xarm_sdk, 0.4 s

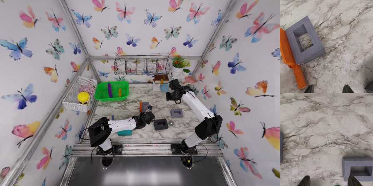R 369 -213 223, 43 1 -90, 0 -100 -1, 45. L 251 -13 119, 68 -29 -67, -47 -88 -9, 37. Camera -124 59 888, 64 0 -77, 0 -100 0
right.set_servo_cartesian([369.4, -212.6, 223.0, -179.6, -25.7, -0.2])
right.set_gripper_position(403)
left.set_servo_cartesian([250.8, -12.9, 119.1, -172.0, -47.5, -33.9])
left.set_gripper_position(329)

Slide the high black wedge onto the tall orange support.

right.set_servo_cartesian([365.5, -212.3, 228.8, -178.6, -26.4, -0.2])
right.set_gripper_position(412)
left.set_servo_cartesian([222.5, -62.6, 128.2, -176.2, -35.4, -60.8])
left.set_gripper_position(379)
